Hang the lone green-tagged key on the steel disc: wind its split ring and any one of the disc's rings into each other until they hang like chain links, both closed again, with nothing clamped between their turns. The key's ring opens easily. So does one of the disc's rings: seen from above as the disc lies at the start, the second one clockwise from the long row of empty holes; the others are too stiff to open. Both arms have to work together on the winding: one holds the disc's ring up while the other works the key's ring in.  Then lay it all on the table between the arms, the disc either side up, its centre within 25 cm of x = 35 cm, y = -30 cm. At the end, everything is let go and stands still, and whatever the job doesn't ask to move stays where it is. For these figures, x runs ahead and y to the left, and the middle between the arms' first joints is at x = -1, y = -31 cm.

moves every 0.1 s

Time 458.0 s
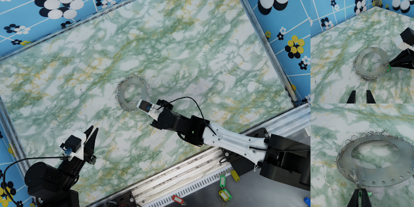C587 R489691255429562534545502589003 L451655237539542582591498458013

R507495494
R507495494
R506494494
R505493495
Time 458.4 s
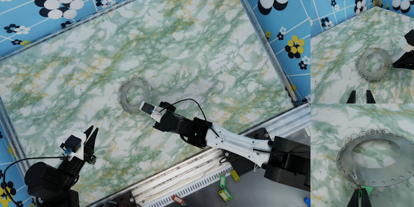C587 R492692253431565533544502590003 L451655237538542582591498458013

R502492497
R495484501501500505498
R482469505503500512498
R477464506504500514498
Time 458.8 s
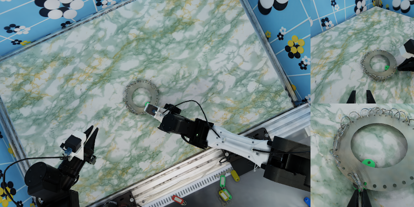C587 R498699251438572531545500589003 L451655237538542582591498458013

R477464506504500514498
R477465506504500514498
R479468505504499513498
R484476504503499510498
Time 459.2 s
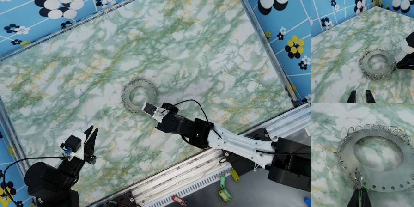C587 R494692252432566533545502589003 L451655237538542582591498458013

R491488501502499505498
R497496500
hold
R501502499
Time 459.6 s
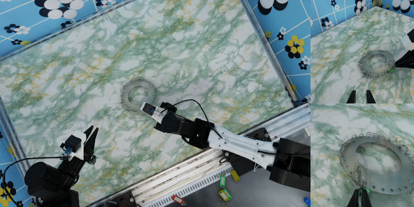C587 R492690253430563534545502589003 L451655237538542582591498458013

R501502499
R501502499
R501502499
R501502499
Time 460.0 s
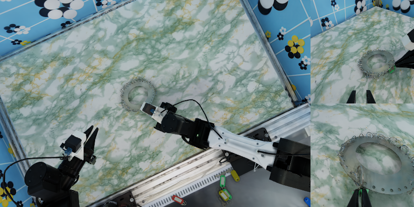C587 R492690253430563534545502589003 L451655237538542582591498458013

R501502499
R501502499
hold
R501502499
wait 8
R500501500497506497498
